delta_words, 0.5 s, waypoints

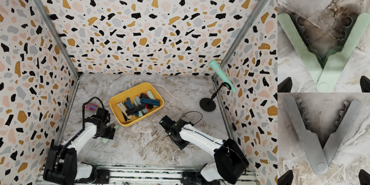R 235 920 296, 26 95 16, 58 -2 -82, 92. L -218 929 325, 3 99 13, 98 -1 -18, 93. Camera 986, 0 82 57, 100 1 0

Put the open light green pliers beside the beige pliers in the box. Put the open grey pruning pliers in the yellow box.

R right 6 down 10 away 6 tipaway 3 cw 1 tipright 3 open 1 L right 0
